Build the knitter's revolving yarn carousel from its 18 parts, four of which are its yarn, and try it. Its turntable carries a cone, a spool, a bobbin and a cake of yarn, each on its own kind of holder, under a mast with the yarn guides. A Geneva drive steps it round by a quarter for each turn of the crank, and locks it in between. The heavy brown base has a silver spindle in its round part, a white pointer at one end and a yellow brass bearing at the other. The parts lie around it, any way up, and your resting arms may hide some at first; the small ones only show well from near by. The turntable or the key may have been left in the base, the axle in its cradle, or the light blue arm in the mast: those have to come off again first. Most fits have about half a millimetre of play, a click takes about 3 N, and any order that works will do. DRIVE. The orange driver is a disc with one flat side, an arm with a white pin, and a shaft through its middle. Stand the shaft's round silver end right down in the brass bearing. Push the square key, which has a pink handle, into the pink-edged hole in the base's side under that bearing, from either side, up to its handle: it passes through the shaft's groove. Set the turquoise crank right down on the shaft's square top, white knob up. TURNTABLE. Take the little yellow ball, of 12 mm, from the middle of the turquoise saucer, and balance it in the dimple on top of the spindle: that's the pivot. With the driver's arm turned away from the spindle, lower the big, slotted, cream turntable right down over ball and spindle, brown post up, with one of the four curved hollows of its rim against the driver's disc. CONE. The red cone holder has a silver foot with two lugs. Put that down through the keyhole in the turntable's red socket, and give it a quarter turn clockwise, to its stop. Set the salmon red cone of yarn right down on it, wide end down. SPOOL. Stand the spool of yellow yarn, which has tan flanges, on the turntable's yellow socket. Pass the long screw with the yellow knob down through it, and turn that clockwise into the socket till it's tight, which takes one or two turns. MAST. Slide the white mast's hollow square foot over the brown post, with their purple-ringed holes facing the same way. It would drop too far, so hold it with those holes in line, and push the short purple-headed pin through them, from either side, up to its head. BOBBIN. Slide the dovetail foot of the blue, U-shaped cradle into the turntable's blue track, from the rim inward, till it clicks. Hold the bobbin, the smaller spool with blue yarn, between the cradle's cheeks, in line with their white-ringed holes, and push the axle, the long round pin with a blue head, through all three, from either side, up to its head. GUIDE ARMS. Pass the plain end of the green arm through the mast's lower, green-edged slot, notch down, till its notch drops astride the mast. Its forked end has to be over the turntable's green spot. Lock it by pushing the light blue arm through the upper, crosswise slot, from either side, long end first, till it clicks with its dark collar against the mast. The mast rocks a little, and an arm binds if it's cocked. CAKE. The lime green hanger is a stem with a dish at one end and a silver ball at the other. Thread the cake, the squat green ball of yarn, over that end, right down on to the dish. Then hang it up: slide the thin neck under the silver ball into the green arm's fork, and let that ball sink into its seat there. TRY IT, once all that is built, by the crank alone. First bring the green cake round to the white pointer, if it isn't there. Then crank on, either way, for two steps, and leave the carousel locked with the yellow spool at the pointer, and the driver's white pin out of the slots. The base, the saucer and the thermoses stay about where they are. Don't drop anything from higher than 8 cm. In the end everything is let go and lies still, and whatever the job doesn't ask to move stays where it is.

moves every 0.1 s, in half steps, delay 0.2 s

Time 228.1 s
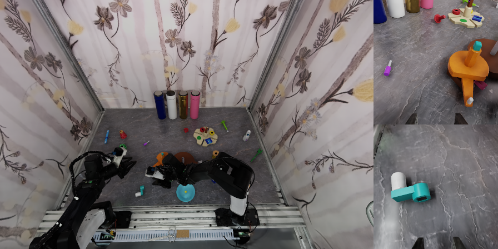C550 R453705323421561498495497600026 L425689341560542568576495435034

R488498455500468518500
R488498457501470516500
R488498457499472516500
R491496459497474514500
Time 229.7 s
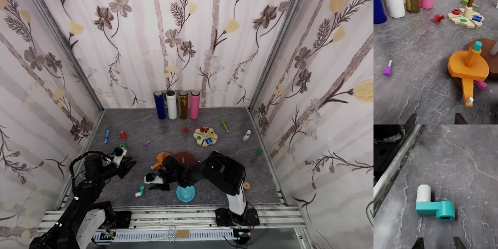C550 R450706317415550484475489596026 L425689341560542568576495435034

R502504502
R502504502
hold
R502504502
R502504502
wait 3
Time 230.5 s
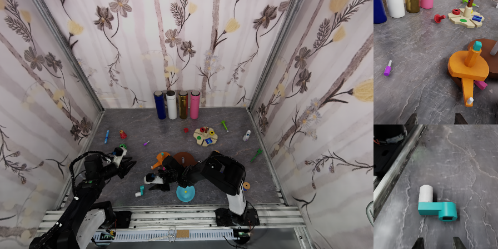C550 R450706317415550483475490596026 L425689341560542568576495435034

hold
hold
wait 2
R494500503498500502537
R488502503494500501537
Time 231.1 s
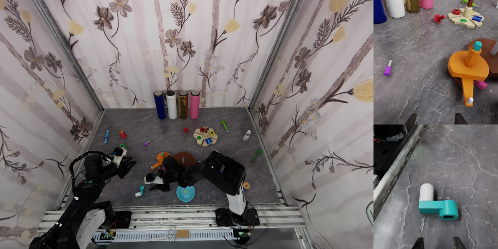C550 R450706317415551483475491596026 L425689341560542568576495435034

R470512498494500501521
R454508496
R446502496501500508500
R456490498503500510500
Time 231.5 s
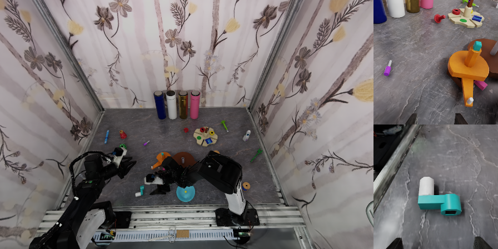C550 R449710317417553482475495597063 L425689341560542568576495435034

R462486501505502510500
R463486505505502510500
R462486503505500508500
R464488501503500508500
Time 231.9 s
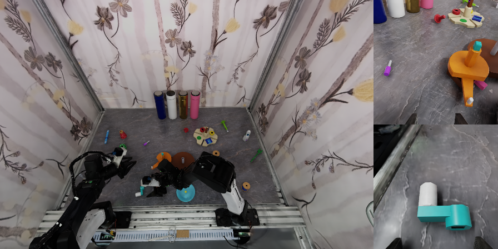C550 R445713315417553481475496597064 L425689341560542568576495435034

R466488501503500508500
R470492499503500508500
R470494499503500506500
R476496500
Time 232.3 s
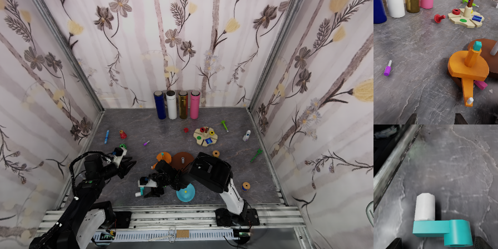C550 R442714315417552481475495597064 L425689341560542568576495435034

R480496500
R488498501
R490498501
R490496501
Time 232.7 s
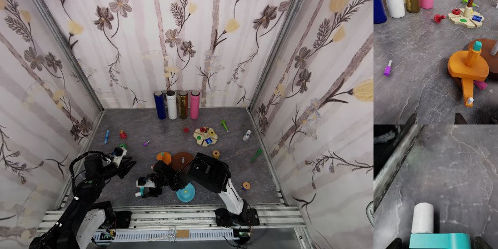C550 R440713314416551481475494597064 L425689341560542568576495435034

R490498501
R492498501
R494498501
R498498500
R498498500
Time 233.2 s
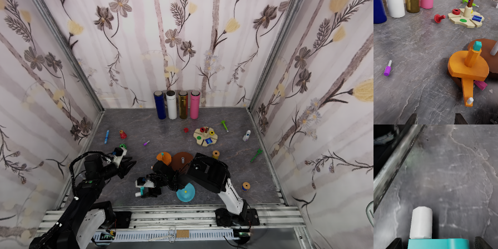C550 R439713314416550481475494597064 L425689341560542568576495435034

hold
R500498500500500500460
R500498500500500500460
R500498500500498500460
R500498500500498500460
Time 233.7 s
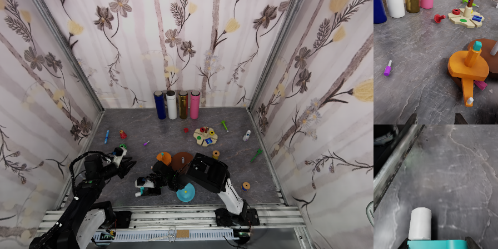C550 R438713314415550482475493597046 L425689341560542568576495435034

R500498500500498500460
R506490499498500498490 L510496497491504493500
R510484495497500494490 L521490494483508489500
R527458492 L535476495475514482500
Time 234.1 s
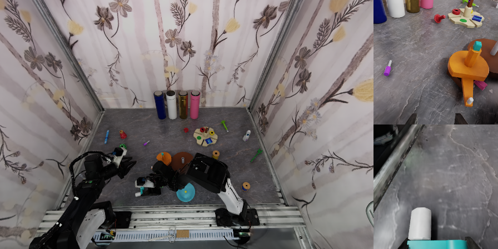C550 R438713315416550482475493597046 L425689341561542568576495435034

R541434491 L544456502474518480500
R547418492500500500490 L544450504476518478500
R554412497505500508490 L544452502476518480500
R564420505507502513490 L542458498474516480500
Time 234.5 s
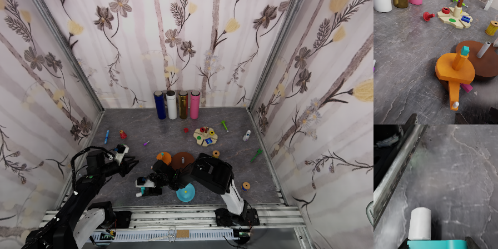C550 R441709313417553481475495597046 L430686341567545559571483431034

R572426508509504515490 L544458498472518480500
R554440504507502513490 L532466497477512484500
R545440520512504519490 L534466497477514484500
R541444538516508523490 L538464497475516484500
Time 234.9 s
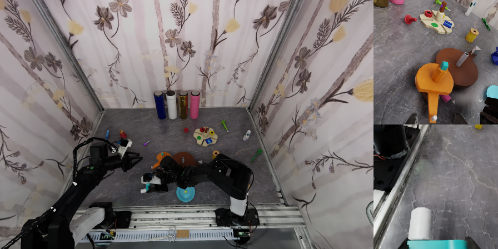C550 R449698315414549486478490597046 L436680342576545548563470428034

R548448550520512526490 L544458502475518484500
R543436562526514530490 L548460502473518484500
R535424565529516535490 L550464500471518484500
R529426561529514533490 L546472498471518486500
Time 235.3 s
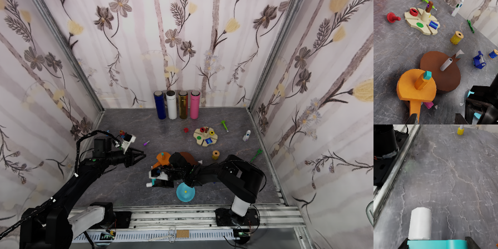C550 R457694321411545494486484598046 L441675343582544537555458428034

R533424559531514533490 L546478500471518486500
R539424559533516533490 L548484498469518485500
R540426555534516531490 L546488498471518488500
R544428552534516529490 L550490498471518488500
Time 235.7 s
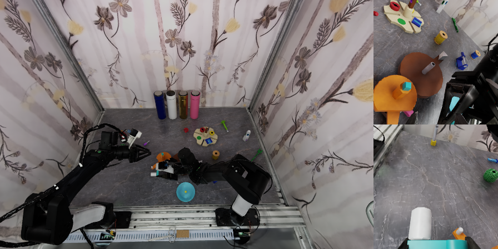C550 R462688331406534508498472596046 L448671344587543524546445430034

R546430546532516527490 L548490498473516490500
R547436542530516523490 L546492498475516490500
R536444527525512518490 L532490499483512493500
R530450521523508516490 L526490500485510493500
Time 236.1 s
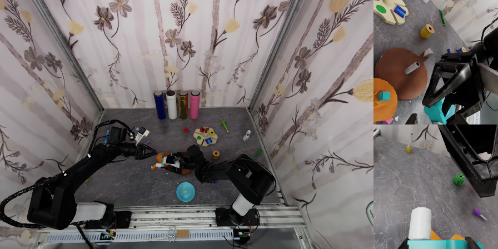C550 R468682340405524520510461592046 L456671344590542510538434435034

R531456517519508514490 L524492500486510495500
R533460517517510513490 L526494498484510495500
R529462510517508511490 L522496498486508495500
R525462508517506511490 L518494498486508495500
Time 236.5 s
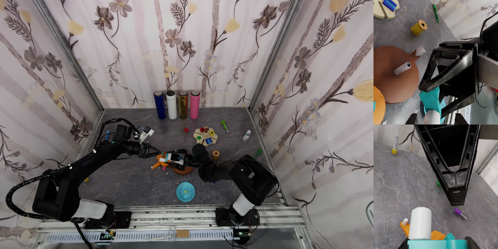C550 R472679345405518527517456588046 L460671344591541503534429438034

R523464508515506511490 L516492499488508495500
R523466508515506511490 L518492500490508495500
R524468506513506509490 L518494498490506495500
R522468506513506509490 L516494497490506495500
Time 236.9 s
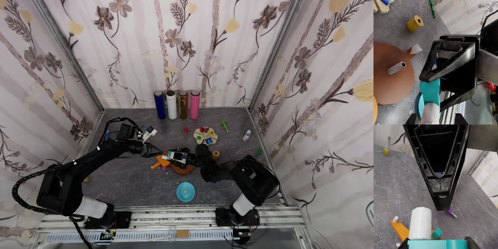C550 R475677347406514531521453586046 L462672344591540498531426441034

R518470501511504507490 L510492501494504496500
R514472499509504507490 L508490503496504496500
R512474497509502507490 L506488502
R512478497507502507490 L506488502
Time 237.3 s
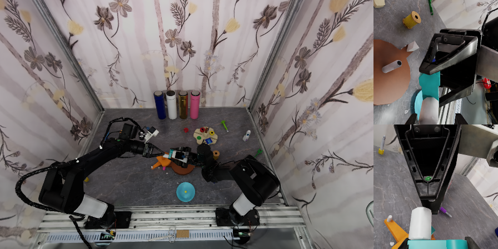C550 R477676348406512533523451584046 L464673344591540495530423444034

R512478497507502507490 L506490502
R512480497508502505490 L504494500
R508480497508502505490 L502496498
R504484498506500504490
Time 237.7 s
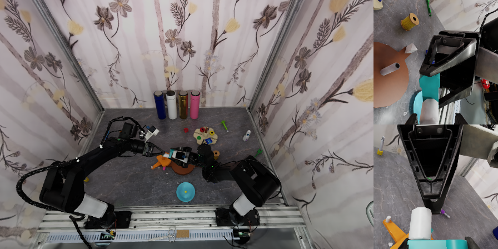C550 R477676348406511533524450584046 L464671344592539494529423443034

R502494500
hold
R500504498
R500506498
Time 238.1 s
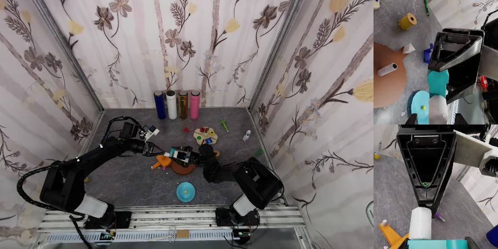C550 R478673348406508534526448582046 L464671344592538493528422444034

R500506498
R498504498
R498504498
R498504500
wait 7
L516506497502498502500
L530510497504498504500
L538514497503496506500
L528518500503494506500
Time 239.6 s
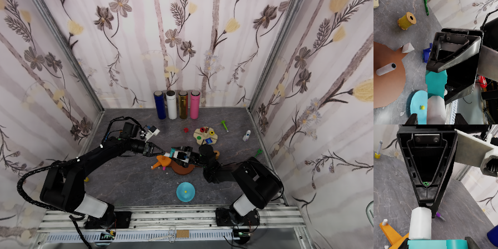C550 R478673348406508534525448582046 L466671344592538492528422444034

L520520504502492504500
L516520503502492502500
L516520503502494502500
L516518503
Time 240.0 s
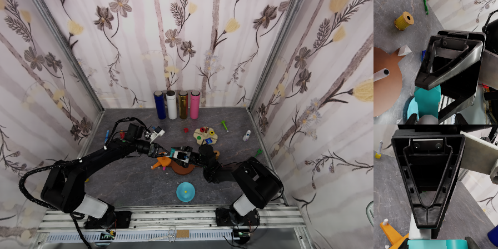C550 R478673348406508534525449582046 L471671343591540493529423443034

L516518503
L516518503
L512518503
L506516502
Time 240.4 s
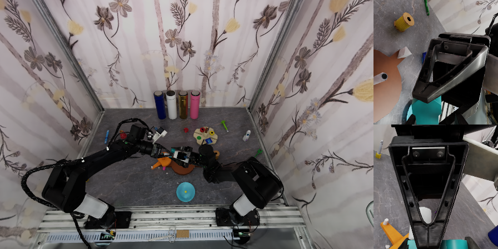C550 R478673348406508534525449582046 L474672343591540494530423443034

L502514502
L500514502
L500514502
L498512502
